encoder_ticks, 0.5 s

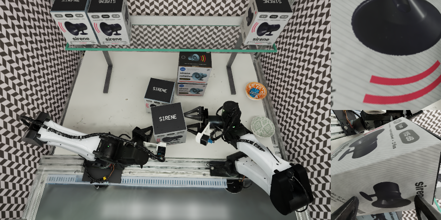R joints 24 51 18 17 -64 -86, 152 -70 191, 1 99 -13, 34 12 93, 75. L joints -99 50 30 -28 -62 41, 115 80 177, 82 -46 -35, -36 8 -93, 0. Camera -172 3 919, 46 3 -89, 6 -100 0
2323,2633,2250,2246,1320,1073,75,917,2616,2391,1730,1342,2512,0

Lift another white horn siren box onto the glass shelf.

2247,2612,2601,1836,1304,1024,76,1079,2655,2657,1865,1562,2793,0
